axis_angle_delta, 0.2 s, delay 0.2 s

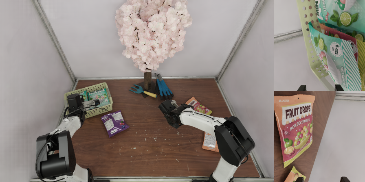R 368 -236 132, 58 -69 -43, 29 -32 90, 44. L 430 419 135, 78 31 -54, -53 -11 -84, 34. Camera -112 52 882, 64 2 -76, 0 -100 -2

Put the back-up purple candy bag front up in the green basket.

right position: 0.0 0.0 0.0; gripper: 4.4
left position: -3.9 -1.8 1.6; rotation: -0.34 0.94 -0.03 11.0; gripper: 3.4
